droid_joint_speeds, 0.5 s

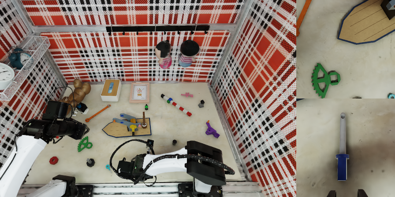R joints 81 97 53 -48 35 96, 143 -59 57, 57 -12 -82, -26 -97 -4, 23. L joints -8 58 61 -63 8 14, 238 244 215, 46 -21 -86, -43 -90 -1, 42. Camera -133 -64 879, 64 0 -77, -1 -100 -1

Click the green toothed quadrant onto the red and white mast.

[-1.20, -0.71, -0.24, 0.52, -0.91, -1.81, 0.64, 0.00, 0.00, 0.00, 0.00, 0.00, 0.00, 0.55]
